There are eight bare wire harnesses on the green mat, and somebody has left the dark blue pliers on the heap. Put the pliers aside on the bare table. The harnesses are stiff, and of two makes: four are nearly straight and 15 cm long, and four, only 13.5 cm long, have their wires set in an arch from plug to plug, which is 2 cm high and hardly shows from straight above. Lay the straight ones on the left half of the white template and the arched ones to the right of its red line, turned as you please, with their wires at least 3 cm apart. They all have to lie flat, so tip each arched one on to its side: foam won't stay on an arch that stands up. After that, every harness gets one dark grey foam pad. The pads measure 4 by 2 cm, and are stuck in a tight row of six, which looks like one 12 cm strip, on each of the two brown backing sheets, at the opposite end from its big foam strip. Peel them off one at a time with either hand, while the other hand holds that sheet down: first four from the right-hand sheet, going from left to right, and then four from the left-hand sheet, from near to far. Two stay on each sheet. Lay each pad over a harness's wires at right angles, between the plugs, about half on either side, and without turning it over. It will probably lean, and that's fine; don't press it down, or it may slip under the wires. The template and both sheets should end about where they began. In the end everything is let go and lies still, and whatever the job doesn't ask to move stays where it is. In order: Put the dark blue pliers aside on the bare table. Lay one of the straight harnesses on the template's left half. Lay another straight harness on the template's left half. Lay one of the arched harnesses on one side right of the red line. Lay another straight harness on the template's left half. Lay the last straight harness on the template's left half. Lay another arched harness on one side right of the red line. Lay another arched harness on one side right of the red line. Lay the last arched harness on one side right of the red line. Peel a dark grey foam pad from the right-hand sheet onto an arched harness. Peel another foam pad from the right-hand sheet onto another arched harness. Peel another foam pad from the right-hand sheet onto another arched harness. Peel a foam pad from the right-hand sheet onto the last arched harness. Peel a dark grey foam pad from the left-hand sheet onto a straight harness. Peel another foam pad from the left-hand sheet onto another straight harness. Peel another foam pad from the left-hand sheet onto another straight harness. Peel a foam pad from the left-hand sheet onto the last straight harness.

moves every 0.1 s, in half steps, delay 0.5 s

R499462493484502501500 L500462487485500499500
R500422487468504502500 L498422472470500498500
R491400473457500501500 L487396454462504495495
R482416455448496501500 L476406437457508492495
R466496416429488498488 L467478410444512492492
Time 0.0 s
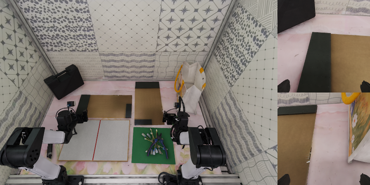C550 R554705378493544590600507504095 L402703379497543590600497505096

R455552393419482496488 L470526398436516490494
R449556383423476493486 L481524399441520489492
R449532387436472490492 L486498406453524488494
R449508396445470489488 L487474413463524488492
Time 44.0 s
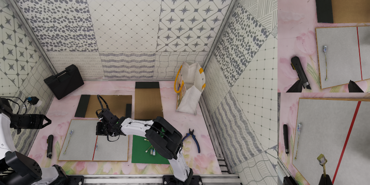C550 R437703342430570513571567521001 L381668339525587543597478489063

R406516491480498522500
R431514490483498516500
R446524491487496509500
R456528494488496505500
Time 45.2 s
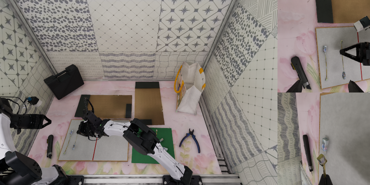C550 R406711344417556505556583504001 L381668339525587543597478489063

R492536485493494496500
R491530487495494497500
R491522487496494498500
R491518487496494498500
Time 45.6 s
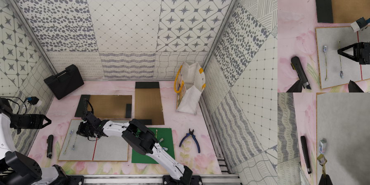C550 R405713344417556504556583504001 L381668339525587543597478489063

R491518487496494498500
R491518487496494498500
R495520487496494498500
R501518489495496497500
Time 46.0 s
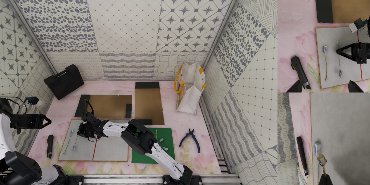C550 R405715344418557504557582503001 L381668339525587543597478489063

R501510494
hold
hold
hold
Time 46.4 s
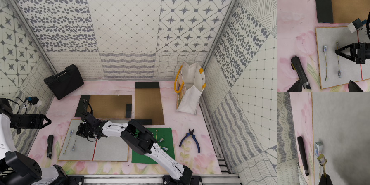C550 R403716343417556502556583503001 L381668339525587543597478489063

hold
hold
hold
R502500501502500501514
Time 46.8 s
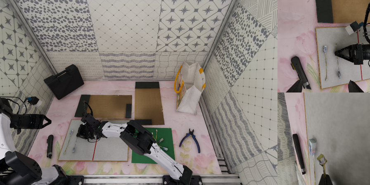C550 R404718342418557500557582503001 L381668339525587543597478489063

R501500503502500501510
R502500501502500501506
hold
hold
hold
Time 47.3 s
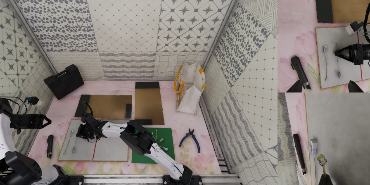C550 R404718342418557500557582503003 L381668339525587543597478489063

hold
R515494501
R529488501
R539456502
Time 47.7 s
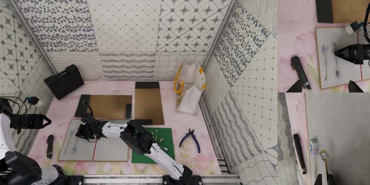C550 R404718342418557500557582503010 L381668339525587543597478489063

R550430503
R567402504502498496500
R580376511
R588384512509496500500
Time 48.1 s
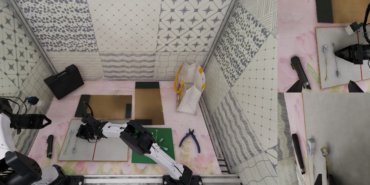C550 R404718342417556500556583503009 L381668339525587543597478489063

R590410507511492496500
R594450500513488493500
R597482493512484486500
R601492490514484485500
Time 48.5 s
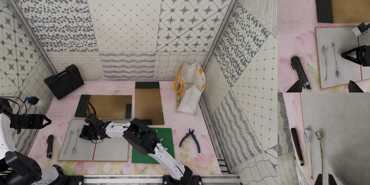C550 R414712340419559499559581502009 L381668339525587543597478489063

R597484493515484487500
R597474493518482491500
R595470493518482491500
R597472493518482491500
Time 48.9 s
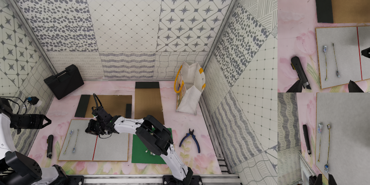C550 R427702341420561500560579508009 L381668339525587543597478489063

R597478490518484491500
R599482489518484491500
R597484488518484491500
R597484488518482491500
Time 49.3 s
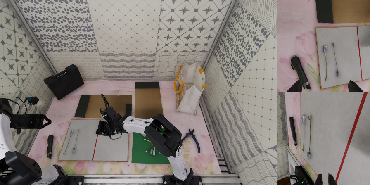C550 R442703340425566499565574517009 L381668339525587543597478489063

R597484488518482491500
R598486486516482490500
R598488486516484490500
R597488484516484490500
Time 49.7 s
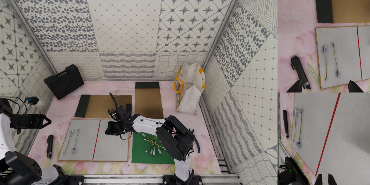C550 R457702339428570500567569526009 L381668339525587543597478489063

R598490482516484490500
R597490479516482490505
R597492479516482490505
R598494477515482492500
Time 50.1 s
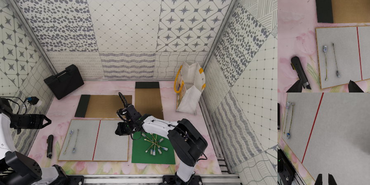C550 R471701339431573502568563536009 L381668339525587543597478489063

R597496476513482491500
R597496475513482493500
R594496473513482493500
R595496471513482493500
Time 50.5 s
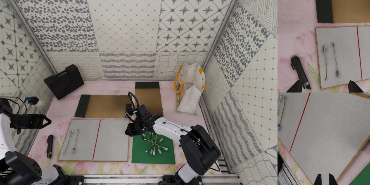C550 R484700339434575506569557544012 L381668339525587543597478489063

R592496468513482493500
R590498467512480495500
R589500464511480496500
R572504462505482498500
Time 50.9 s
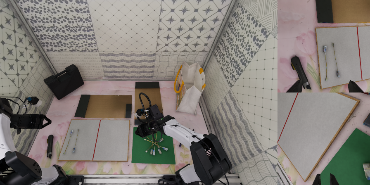C550 R501700339437577511569549553014 L381668339525587543597478489063

R554506460500482500500
R537508461497482501500
R535508461495484502500
R523518462487488503500
